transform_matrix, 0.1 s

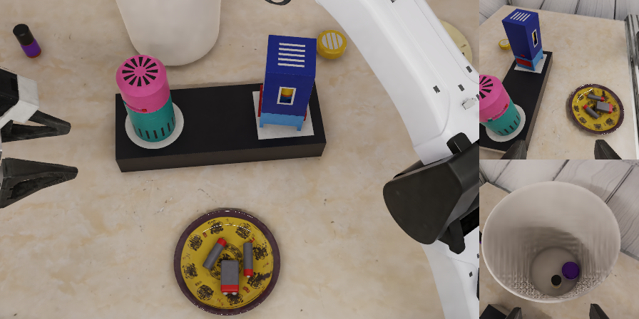R 510 32 301, 65 44 -62, 55 -83 -1, 50. L 238 178 254, 23 -86 -46, -96 -26 2, 49. Camera 3 -2 745, 41 -2 -91, -1 -100 2
right matrix: 0.516 0.554 0.654 0.510 0.337 -0.833 0.440 0.032 0.788 -0.006 -0.616 0.301; gripper: 0.050
left matrix: 0.139 -0.964 0.226 0.238 -0.441 -0.264 -0.858 0.178 0.887 0.020 -0.461 0.254; gripper: 0.049

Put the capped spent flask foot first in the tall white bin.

done
